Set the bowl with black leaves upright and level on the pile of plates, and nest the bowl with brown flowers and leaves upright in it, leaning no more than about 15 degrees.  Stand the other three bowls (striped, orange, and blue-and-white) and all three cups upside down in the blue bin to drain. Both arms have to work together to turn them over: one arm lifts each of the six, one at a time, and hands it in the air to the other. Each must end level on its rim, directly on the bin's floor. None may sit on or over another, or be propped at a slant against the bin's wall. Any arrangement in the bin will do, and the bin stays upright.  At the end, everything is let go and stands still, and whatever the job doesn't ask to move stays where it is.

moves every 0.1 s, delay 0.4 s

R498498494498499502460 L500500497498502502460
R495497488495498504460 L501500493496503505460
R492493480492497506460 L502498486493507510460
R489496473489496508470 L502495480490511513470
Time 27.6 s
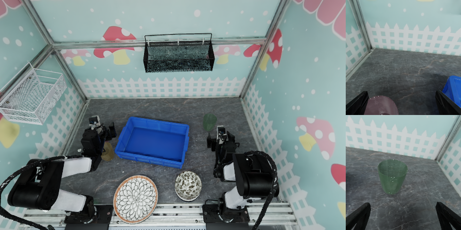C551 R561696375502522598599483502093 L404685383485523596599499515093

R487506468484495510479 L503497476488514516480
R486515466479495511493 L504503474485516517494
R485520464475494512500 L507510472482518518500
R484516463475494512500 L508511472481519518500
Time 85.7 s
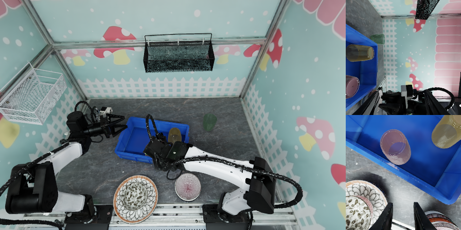C551 R487684327473588539592511538025 L443658366594505533506400498062

R516500472505482500500
R518498471505481500500
R519499469505480500500
R517502472505482499500
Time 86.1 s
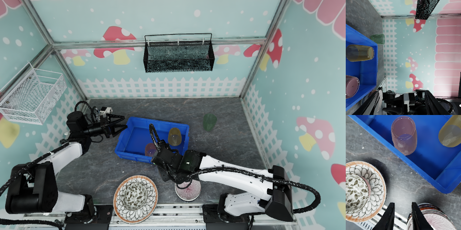C551 R492683318466586537584510554025 L443658366594505533506400498062

R519503470505482499500
R520504469505481498500
R518505476505485498500
R519505481506487497500
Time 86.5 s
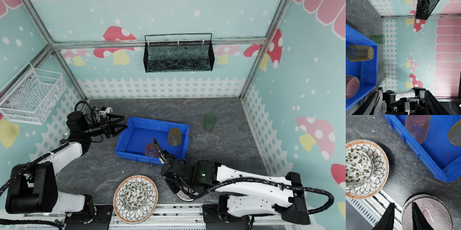C551 R497682308459585533572507569025 L443658366594505533506400498062

R517507484506489496500
R517509483506489495500
R514512490506493494500
R511514496505497493500
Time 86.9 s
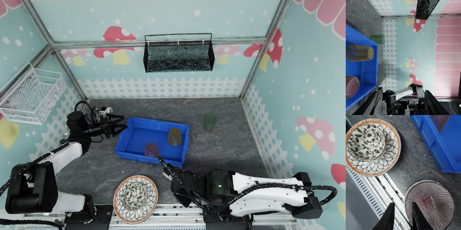C551 R503682297453584527557505582025 L443658366594505533506400498062

R509515501504499493500
R507513502504500494500
R505511502504500496500
R503510503503501496500
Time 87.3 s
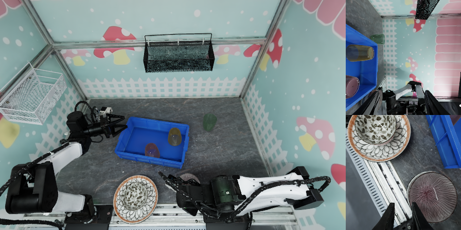C551 R507684291454586524545500589025 L443658366594505533506400498062

R502511505503502496500
R501512507503503495500
R501512507503503495500
R501509507503503497500
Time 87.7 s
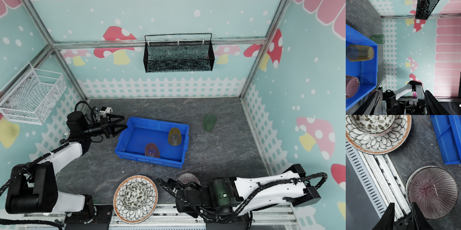C551 R509687290460588524543495590025 L443658366594505533506400498062

R501505506502503499500
R501504506502502501500
R501502506502502501500
R501502506502502501500
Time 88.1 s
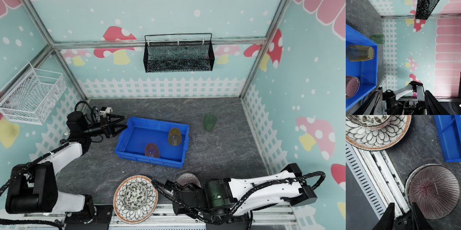C551 R509690290466591525543491590025 L443658366594505533506400498062

R501502506502502501500
R501502505502502502500
R499500503
R498499502
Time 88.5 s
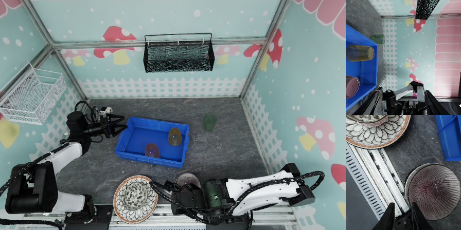C551 R510691290467591525543491590025 L443658366594505533506400498062

R497499501
hold
hold
hold
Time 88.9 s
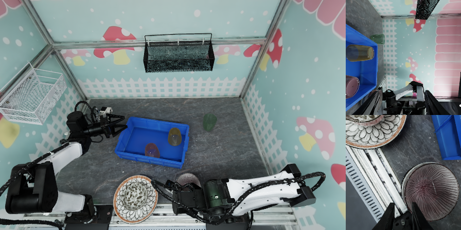C551 R510691291467590527545489589025 L443658366594505533506400498062

hold
hold
R500505501499500497500
R500510503499501494500
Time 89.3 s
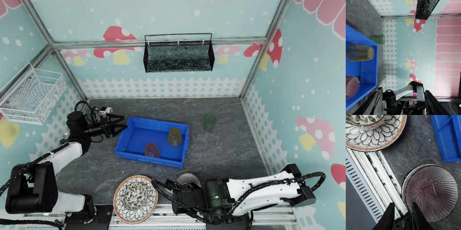C551 R510691292466590528545490589025 L443658366594505533506400498062

R500515503499501491500
R499517501498500489500
R499515500498500490500
R499510498498499494500
R499506497497498495500
R500507497497498495500
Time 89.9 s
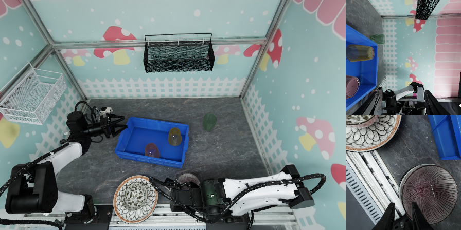C551 R510693293472591529548487587025 L443658366594505533506400498062

R501510497497499492500
R500507496497498494500
R500506496497498495500
R500504496497498496500
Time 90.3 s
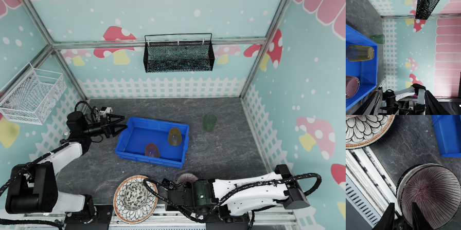C551 R510697295480593530548483586025 L443658366594505533506400498062

R500503496497498496492
R500502496497498497492
R500500495497498498495
R500499495497498499500
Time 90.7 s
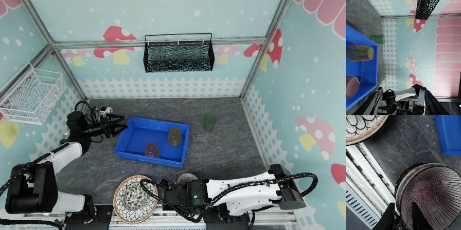C551 R510700295485594530548480585025 L443658366594505533506400498062

R500499495497497499500
R500499495497497499500
R500498496498498499492
R500498497498499499492
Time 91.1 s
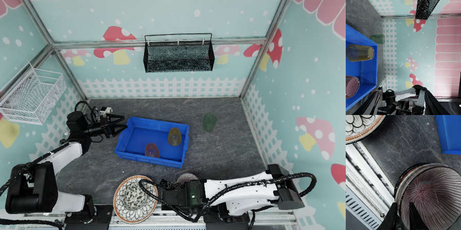C551 R510701295487594530548479585017 L443658366594505533506400498062

R500498498
hold
hold
hold
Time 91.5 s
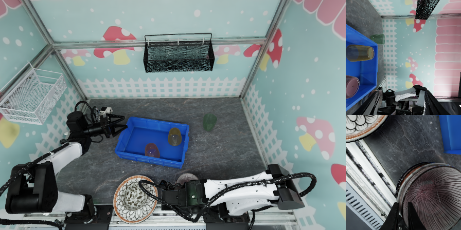C551 R510700294487595528547481586009 L443658366594505533506400498062

R500500500501500500491
R500500500501500500491
hold
hold
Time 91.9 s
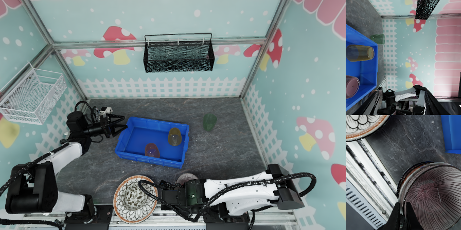C551 R510700294487595527546482587009 L443658366594505533506400498062

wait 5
R500495501500500504498
R501491501500500507498
R502479501500500508498
R503471501500500508498
R502462502500501502498
R500454502500501499498
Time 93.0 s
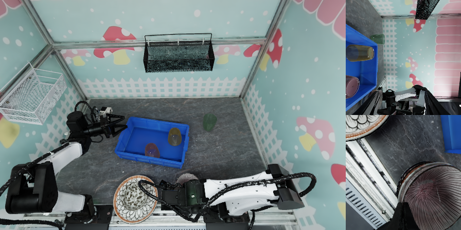C551 R510700294486595527546482587003 L443658366594505533506400498062

R501465502
R504472508497504498498
R508476513494507499498
R505473520491510505498
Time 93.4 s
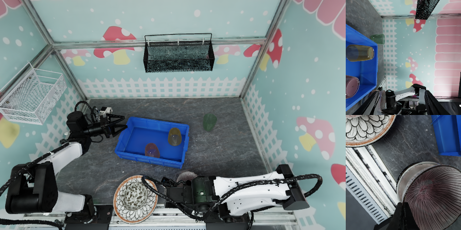C551 R509688294480594527548485587003 L443658366594505533506400498062

R500473521489510510498
R499478521487510513498
R496479519486509516498
R493479518486508519498
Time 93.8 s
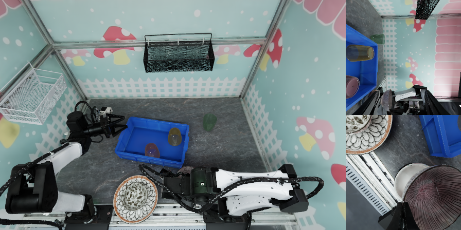C551 R509681297482595526554488583003 L443658366594505533506400498062

R490479518487508521498
R486478519488507524498
R483477521489507526498
R481476523490507527498
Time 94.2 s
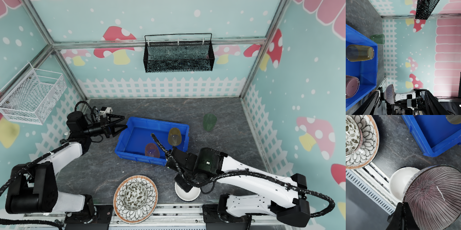C551 R511675306478596518570503572003 L443658366594505533506400498062

R479474524491507528498
R478474526492506529498
R478472528493506529498
R478471529494506530498
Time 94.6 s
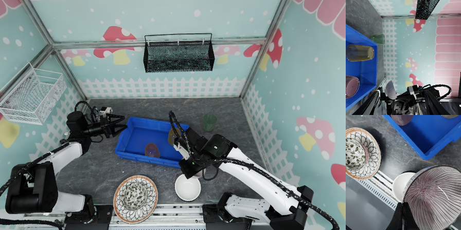C551 R511672313465593510579523556003 L443658366594505533506400498062

R478469531495506531498
R479468531495507532498 L504500500
R479466533496508532498 L508500500
R479465534497507533498 L518501500
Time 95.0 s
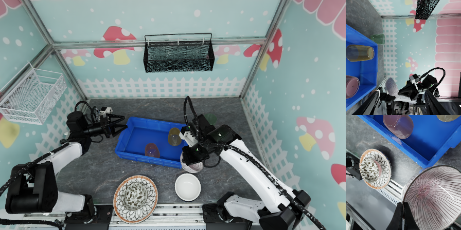C551 R510669322450586506581544539003 L443658366594505533506400498062

R480464535497507533498 L528501500
R481464535498507533498 L537502500
R482464535498506533498 L540503502
R483465534499505533498 L541504504498497500500
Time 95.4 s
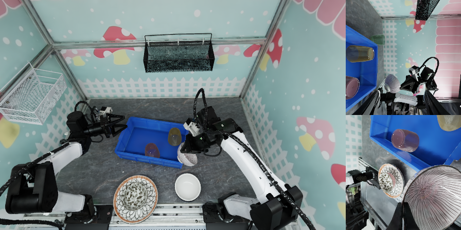C551 R507666332434575507574564522003 L444658366594505534506400498062

R485467533499505532498 L541503505499497499500
R486468533500504531498 L539501507500497499500
R487467530502503529498 L535498508501497499500
R489468524504500524498 L526494508502496499500
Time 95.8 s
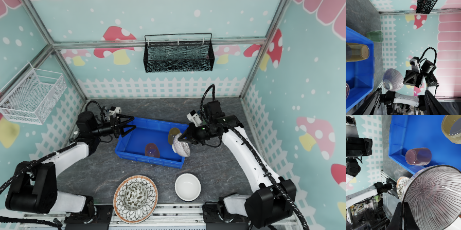C551 R504660343420558513560580508003 L456658365595505531506400498062

R491468520505499522498 L522492507502497499500
R493469518506498520498 L520492506502499499500
R494471516507498518498 L519494506
R495473513507497516498 L517495504501501499500
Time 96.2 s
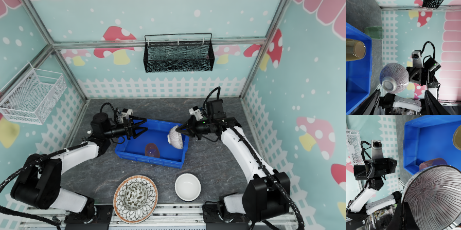C551 R502658354411542520542591495003 L469661365595507530507400501062

R496474507508496513498 L512495503
R497476505509496511498 L509494502
R498477504509496510498 L508494501
R498479504509496510498 L508495501502501499500
